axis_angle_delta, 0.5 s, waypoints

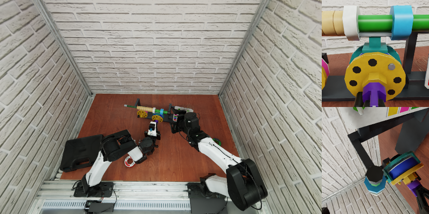R 357 -127 201, 78 50 -38, -49 11 -86, 92. L 362 -22 105, 98 -21 2, -21 -98 0, 6. Camera -112 -58 881, 63 0 -78, 1 -100 0

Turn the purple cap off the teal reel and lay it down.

right position: 0.0 0.0 0.0; rotation: -0.78 -0.50 0.38 0.4; gripper: 9.3
left position: -6.1 2.8 -2.3; rotation: -0.05 0.90 0.43 15.8; gripper: 0.0
